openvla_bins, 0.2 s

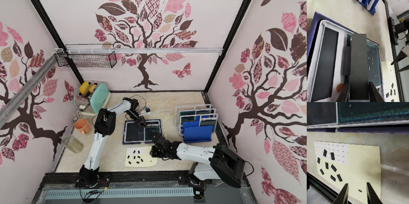R -4 339 825, -50 43 75, 86 24 44, 28. L -58 180 947, 70 70 14, 4 16 -99, 29. Camera 892, -1 -64 -77

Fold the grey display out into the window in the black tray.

128 128 128 128 128 128 77 129 129 129 128 129 127 70
